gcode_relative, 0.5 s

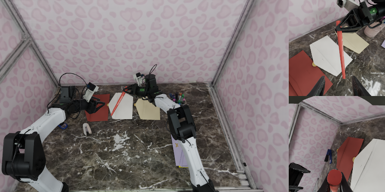R 560 49 152, 28 93 -23, 34 -32 -88, 16. L 447 177 189, 54 -65 -53, -69 -71 16, 47. Camera -106 -57 917, 63 -1 -78, -2 -100 0

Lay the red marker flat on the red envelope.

T1 G91 G1 X0.7 Y7.6 Z3.0 A0.8 B3.0 C-0.5 S13.3
T2 G91 G1 X0.0 Y0.0 Z0.0 A0.0 B0.0 C0.0 S47.1
